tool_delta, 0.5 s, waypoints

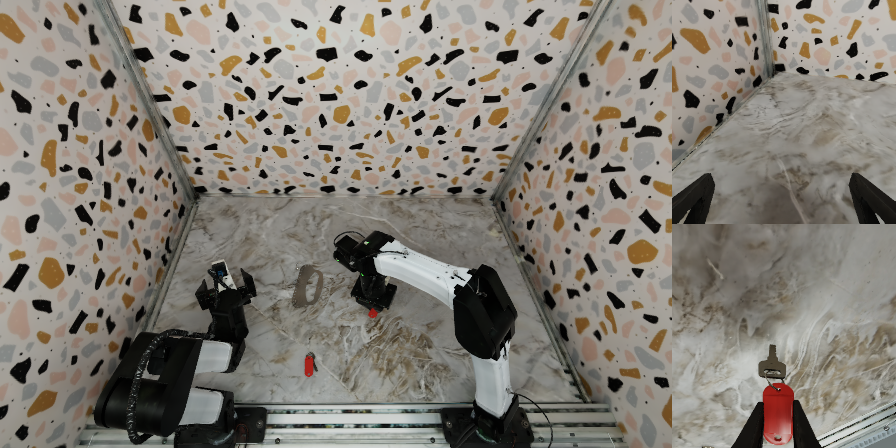R 117 793 380, 15 99 -5, 89 -15 -43, 21. L -292 763 448, -39 21 89, 92 6 39, 95. Camera 875, 1 76 64, 100 -2 0

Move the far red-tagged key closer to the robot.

R498482457527490448493 L500500500
